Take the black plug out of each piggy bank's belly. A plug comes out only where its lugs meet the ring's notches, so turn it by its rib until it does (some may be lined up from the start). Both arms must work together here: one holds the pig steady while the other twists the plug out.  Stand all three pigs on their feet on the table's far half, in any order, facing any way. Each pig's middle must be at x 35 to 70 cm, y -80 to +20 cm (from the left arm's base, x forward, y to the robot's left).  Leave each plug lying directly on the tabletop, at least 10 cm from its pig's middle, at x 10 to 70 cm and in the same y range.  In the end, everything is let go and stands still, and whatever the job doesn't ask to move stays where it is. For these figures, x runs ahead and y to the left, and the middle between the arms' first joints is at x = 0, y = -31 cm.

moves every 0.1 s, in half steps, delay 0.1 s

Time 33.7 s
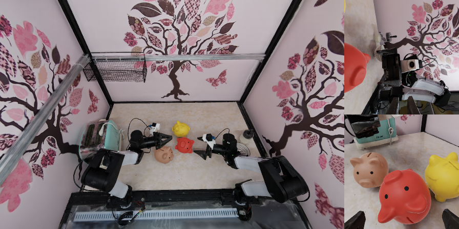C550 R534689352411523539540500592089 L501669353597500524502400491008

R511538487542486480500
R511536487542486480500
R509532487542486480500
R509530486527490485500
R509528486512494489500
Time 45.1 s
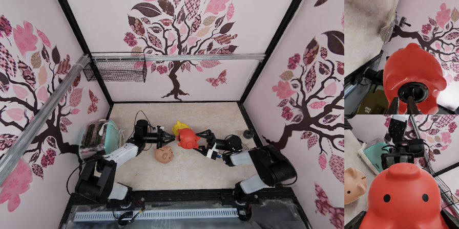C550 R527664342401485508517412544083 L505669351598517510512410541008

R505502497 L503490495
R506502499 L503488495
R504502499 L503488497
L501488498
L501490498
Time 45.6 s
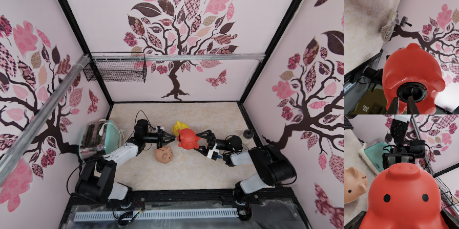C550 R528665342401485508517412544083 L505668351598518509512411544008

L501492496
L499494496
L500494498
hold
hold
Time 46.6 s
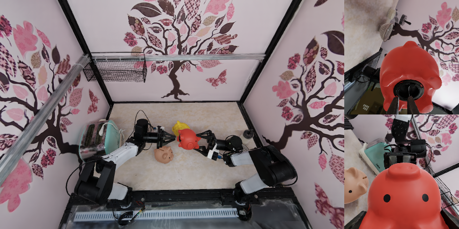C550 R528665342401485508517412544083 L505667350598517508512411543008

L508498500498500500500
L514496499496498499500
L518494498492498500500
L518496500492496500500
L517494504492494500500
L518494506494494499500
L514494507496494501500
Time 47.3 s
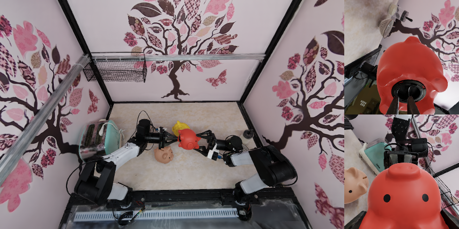C550 R528665342401485508517412544083 L509666348598517506512413549008

L509496510498494500500
L505498511500494500500
L502500510500494500500
L502502510500494500500
L502502508
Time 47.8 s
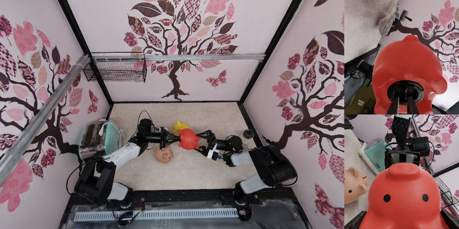C550 R528665342401485508517412544083 L510665349598517507511414550008

L501502506
L501504504
L500504502
L500506500
L500506498
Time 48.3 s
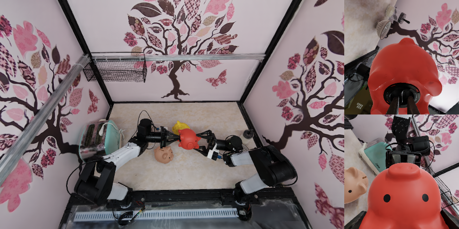C550 R528665342401485508517412544083 L510665350598517509510413549008

L500506498
L500508498
L500508498
L500506498
L504508499
L510508500
L516510500
L517510502
L511506504
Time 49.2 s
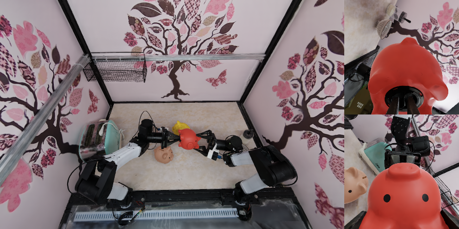C550 R528665342401485508517412544083 L512666349598517508511414549008

L507504503
L502504501
L502504501
L502506501
L500506502
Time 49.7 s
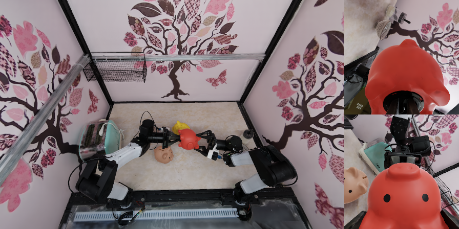C550 R528665342401485508517412544083 L513666350598517509510413549008

L500504500
L500504500
hold
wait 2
L500502500499500502492
L500502500500500502492
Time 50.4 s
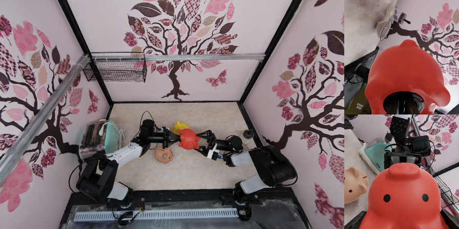C550 R528665342401485508517412544083 L513666350598517509510413549004

hold
hold
hold
hold
hold
L491500498496500501500
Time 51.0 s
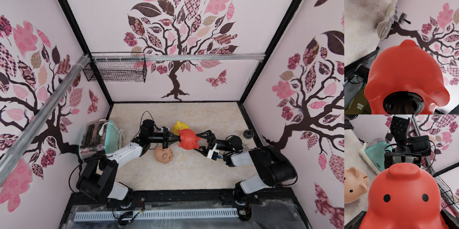C550 R528665342401486508516412545083 L513666350598517509511413549001

R500496498 L483498498
R500496498 L483498498
R500496500 L480496494494500499500
R502496501 L475494498491498498500
R502496501 L471494499489498498500
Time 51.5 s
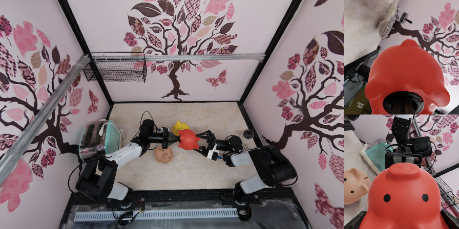C550 R528665342401486507516412545083 L513666349598518508512414550001

R503496503 L469494499489498498500
R503498503 L469494499489498498500
L474492496491498498500
R500506500 L482484494
R500506500 L488480493501502494500
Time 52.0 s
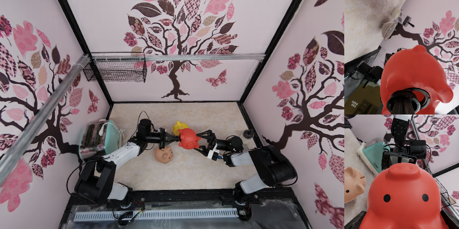C550 R528664342402484508518411542083 L508668350598520509512418557001

R498506500 L492480492503502493500
R500506500 L492480494504502493500
R498508500 L492480494504502493500
R500506500 L493478496504502493500
L495478497507502494500
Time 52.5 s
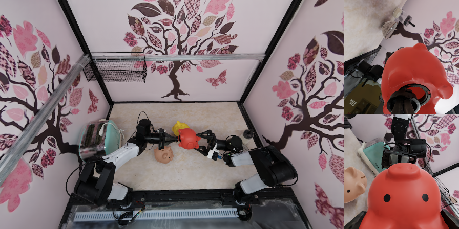C550 R528664342402485508517411543083 L508668349598520508512419558001

L498484499507502496500
L498492500
L498498500
L500500502
hold
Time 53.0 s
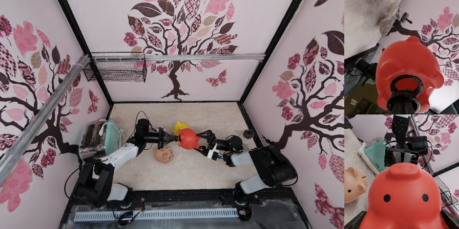C550 R528664342401485508517412544083 L507665349598517508510418556001

hold
L490500500
L481498498
R498512511497506495490 L470506503501498506500
R499524521493514487490 L466518504503498512500
R502538533488522476490 L465534508505498519500
R502548545486528468490 L466540512508498527500
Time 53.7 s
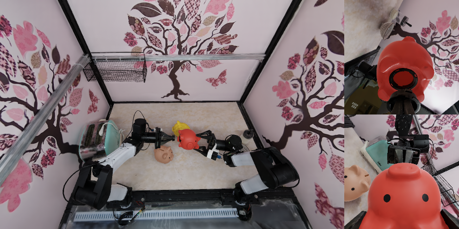C550 R528666343401489510515412545083 L502667350597520510511417554001

R508556552484530459490 L464548515512498534500
R511562555480530451490 L461562518512498542500
R522560548481526445490 L455578519510498549500
R530556540480522441490 L449588518509498555500
R538550532479518439490 L444592513508502560500
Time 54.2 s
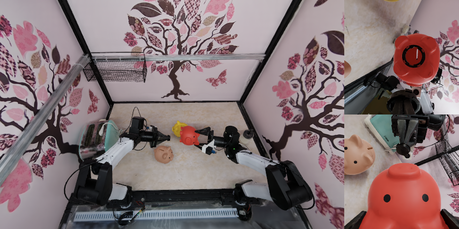C550 R530672354406516529501414550083 L494675354591539515529416546001

R543544525479514439490 L439590510509504562500
R547536518479510439490 L434588508507508564500
R551532517477508440490 L429586505507510564500
R550534519475508440490 L424584502505512565500
R549536517475506440490 L421582498503514565500
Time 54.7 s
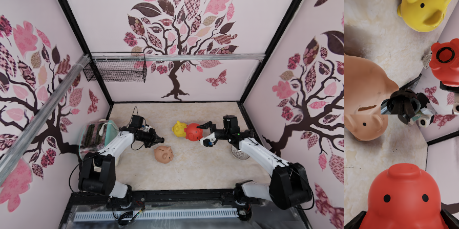C550 R537675362419546535480421558083 L485687357575564517554425538001

R547538518475504440490 L420578492501518566500
R544534520475504440490 L417576489499520564500
R540536523476504442490 L416572483497522564500
R536536522478504442490 L415570479494522563500
R531540519478502442490 L414566477493524563500
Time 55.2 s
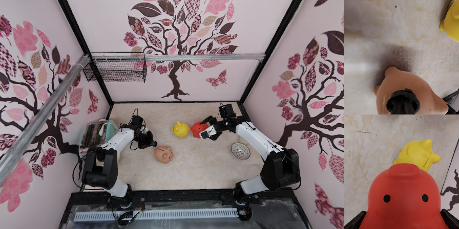C550 R545679371442575532460440569083 L473699357551585515580447528001

R529540520478502442490 L414562475492526562500
R529542520478502442490 L415558473490528560500
R531544517478504442490 L417556470487530559500
R529546510477504440490 L422556467484528555500
R528544504480504443490 L430554465483526549500
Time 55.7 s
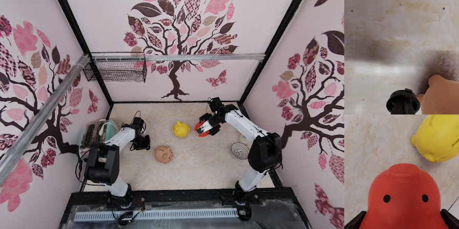C550 R550687378472593525446464576083 L460709356524596510596475515001

R523534494483504455490 L447542465483520539500
R526532488486504458490 L457540465483516533500
R524530488487504462490 L464536470484514526500
R518530490487502464490 L466538469485512524500
R514526490489500470490 L473532472486510520500
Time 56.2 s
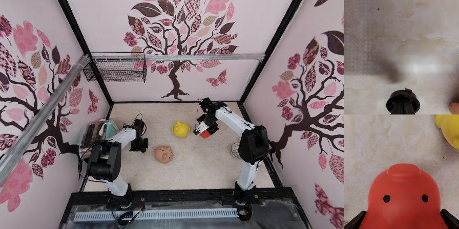C550 R553693381497598519442483579083 L453715354508599506599491506001

R511522487491500478490 L478530476488508517500
R509518487492500485490 L483530479489506513500
R505520488491498490490 L487532479488504511500
R503526487492498492490 L488534476488504511500
R501526487492496494490 L489530478488502511500
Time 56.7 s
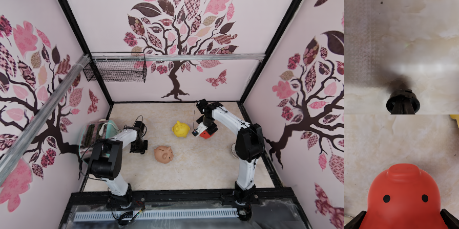C550 R555696381506598518442489580083 L451719353505600505600495503001

R501524487492496494490 L489524480488502511500
R501520485492496494490 L489518480488502509500
R501518485490496494490 L489514478488502509500
R502518483490496494490 L491514478488502509500
R502518483490496494490 L491514478488502509500
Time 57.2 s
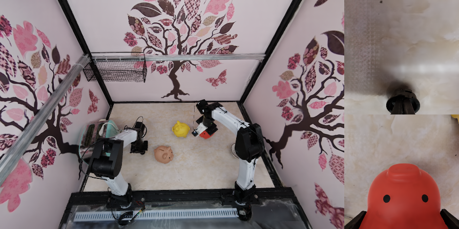C550 R554697381506598518442488580083 L451720353504600505600496503001

R502516483490496494490 L491512478488502509500
R503512485493496496490 L493510479489502507500
R504508489495498497490 L493508479489502505500
R504502493 L493508479491500504500
L493508481491500504500
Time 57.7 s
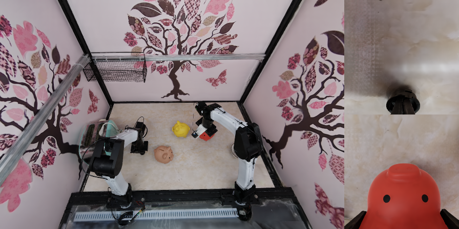C550 R555700379508599515441493580083 L451721353502600504600498502001

L493508481493500504500
L494508483492500502500
L494508485492500502500
L494508485494500501500
L496508484494500501500
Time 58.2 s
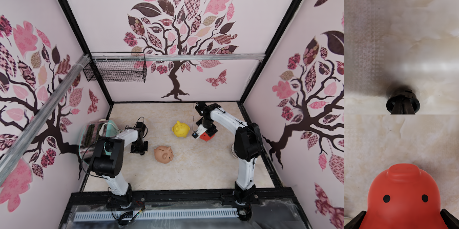C550 R555700379508599514440493580083 L451721352501600503600499502001

L497508486
L497508486
L497508486
L497508486
L497508486
L497508486
L497508486
L497508486
L497508486
L497508488
R498498500500500500514 L497508488496500501514
R498498500500500500508 L497506488496500501508
R498498500500500500507 L498504490496498499505
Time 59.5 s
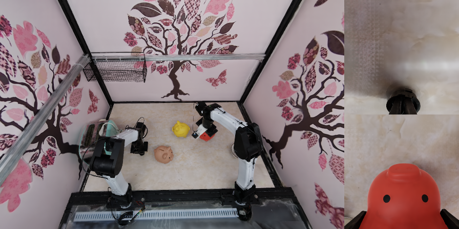C550 R555700379508599514440493580086 L450721351500600502600500502006

L500506492
L500506492
L502504491
L500504492
L502504491
L500504492
R498484499 L502504491
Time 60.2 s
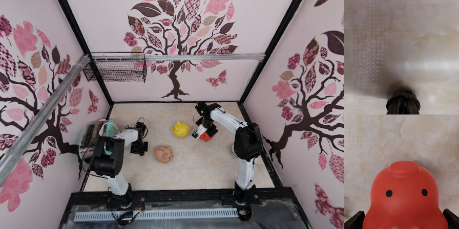C550 R555699379508599514440493580089 L450721351500600501600500502007

R497470497 L502504491
R494448493 L502478491
R493434487 L500452492
R480436486496510509500 L501428494
R472446486494520516500 L505404513507500496500
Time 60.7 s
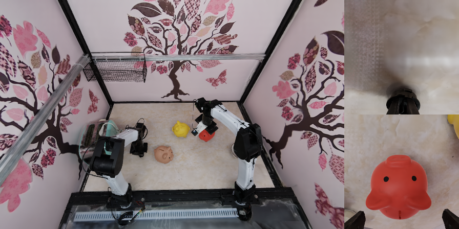C550 R553691380507598516440491579089 L449720347499600495600502502007

R455466490490532525500 L509398531517500494500
R439486494485538532500 L510404533519500493500
R420510501480542538500 L508426527517500494500
R411520505479544540500 L508440525515500494500
R402524511479544540500 L508452527517500494500
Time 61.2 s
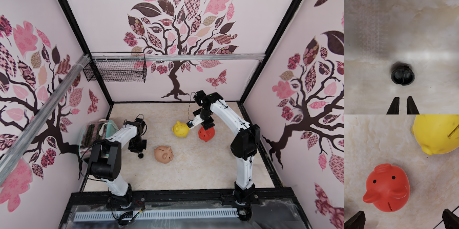C550 R543682382494599516457483589089 L449710346498600492600502501007

R398522514481544542500 L509456531519500495500
R422520510485534532500 L508460535521498495500
R425522514485534532500 L509464537523498494500
R423520522487534534500 L510466541525498492500
R428518525491530531500 L512468540525498492500
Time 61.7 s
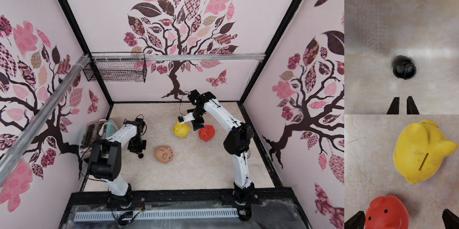C550 R529684384479597511481485597089 L449709345497599489600503501007

R429518523489528531500 L512470540525498492500
R436516524489526529500 L512474540525498492500
R440514525490526529500 L512476540525498492500
R446514523491522525500 L512476540525498492500
R459514516494516520500 L511476538523498492500
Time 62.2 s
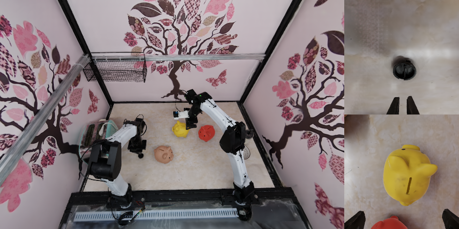C550 R520685387468594511499488599089 L449709345497599490600503501007

R461512516494514518500 L511478538523498492500
R465512517492514518500 L511478537523498492500
R465514517491514521500 L510480533521498493500
R463516519491516521500 L511482528519498493500
R463514519492516520500 L510484526517498494500
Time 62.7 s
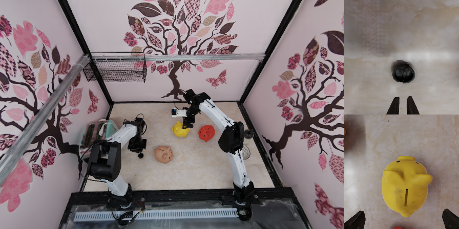C550 R515685389462592511509492599089 L449709347498600493600502501007

R465514519492514518500 L510484524517498494500
R471514515495510515500 L508484525517498494500
R477514514497506513500 L508482525515498494500
R480512513498504511500 L508480525515500494500
R483514508498502509500 L510480524515500494500
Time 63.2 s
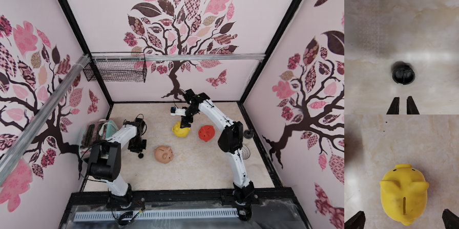C550 R513685390459590512516494599089 L449709347498600493600502501007

R485514508496500509500 L510480524515498494500
R485514508498500509500 L509482522515498494500
R489516505497500507500 L507486519511498495500
R493516504 L505492513505500497500
R497510503 L504496509
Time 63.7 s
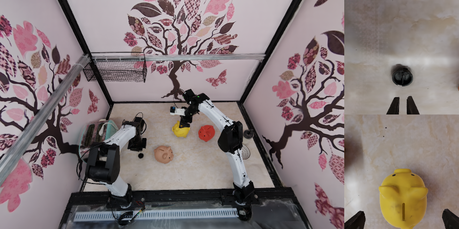C550 R511687391456589512516495599089 L450707349499600499600501501007

R499504502 L503498505
hold
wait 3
R497514503500502498500
R492528508500506498500
R492528508
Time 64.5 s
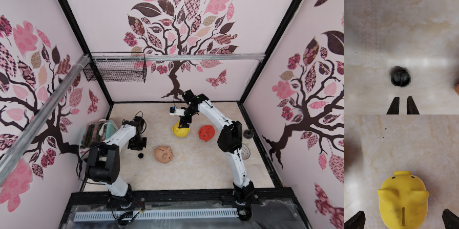C550 R511688391455589512517496598089 L450707350500600501600500501007

R490536509
R487534507
R487532507
R489528507
R490526509
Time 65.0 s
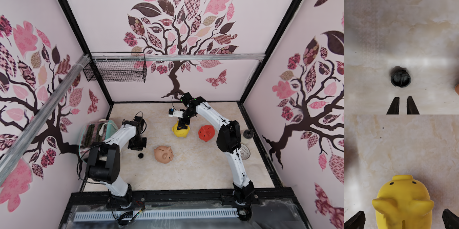C550 R509693392455589511518497598089 L450707350500600500600500501007

R492522508
R494524508
R496524507
R497522505
R499516504
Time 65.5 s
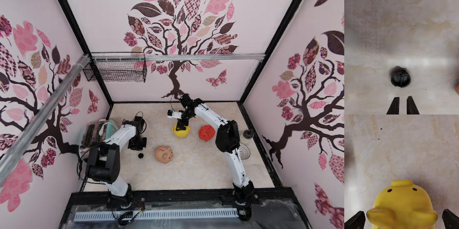C550 R507697392455588511519497598089 L450707350500600500600500501007

R501512504
R501508504
R503508503
R503508503
R503508503
R503508503
